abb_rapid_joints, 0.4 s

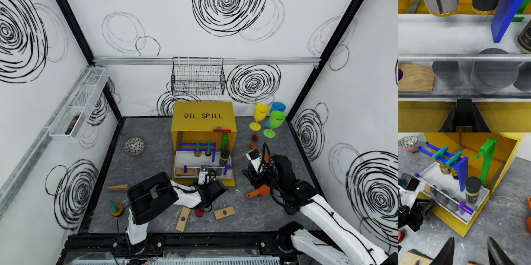R joints 24 50 38 -26 -7 -6, 255 -162 194, 65 44 -62, 57 -82 0, 42. L joints -62 108 48 1 -44 -49, 281 28 30, 78 0 -63, 0 -100 -1, 16. Camera -119 63 901, 64 -2 -77, -1 -100 1
T_ROB_R: MoveAbsJ [24.2,49.6,37.8,-26.5,-7.2,-5.9], vmax, fine, tool0;
T_ROB_R: g_MoveTo 41.6;
T_ROB_L: MoveAbsJ [-61.6,108.4,47.7,1.2,-43.9,-49.4], vmax, fine, tool0;
T_ROB_L: g_MoveTo 16.4;

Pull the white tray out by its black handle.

T_ROB_R: g_MoveTo 42.2;
T_ROB_L: MoveAbsJ [-63.0,106.3,45.9,-0.7,-43.0,-50.8], vmax, fine, tool0;
T_ROB_L: g_MoveTo 0.5;
